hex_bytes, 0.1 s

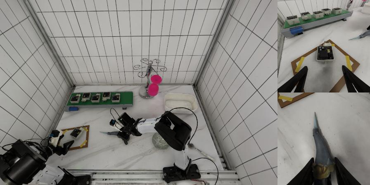R -141 833 388, -54 82 20, 35 0 94, 50. L -477 806 335, 39 49 78, 89 0 -45, 86. Camera 860, -2 74 67, 100 2 0

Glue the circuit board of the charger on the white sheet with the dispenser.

84B7F57A1800800800ADA7F57FD7FA8067F180011B
